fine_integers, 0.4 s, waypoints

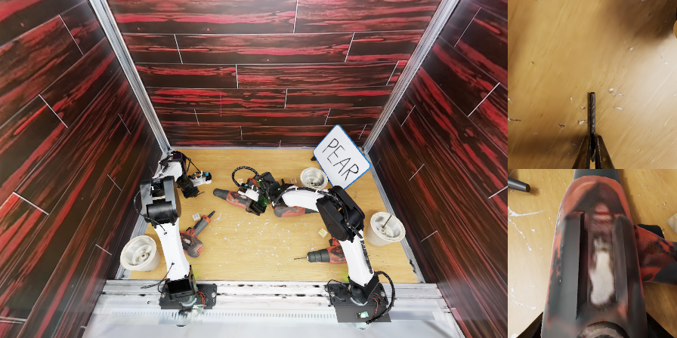R 365 82 28, 22 60 -77, 94 -34 1, 68. L 427 355 14, 9 -14 -99, -87 -50 -1, 4. Camera -134 62 897, 63 0 -78, 0 -100 -1
36536,8218,2845,-21579,-15250,-7822,6843,42700,35536,1390,26432,-15258,2307,356

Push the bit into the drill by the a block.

36563,8249,2842,-21586,-15205,-7834,2726,42121,35393,3737,26351,-15184,2054,0
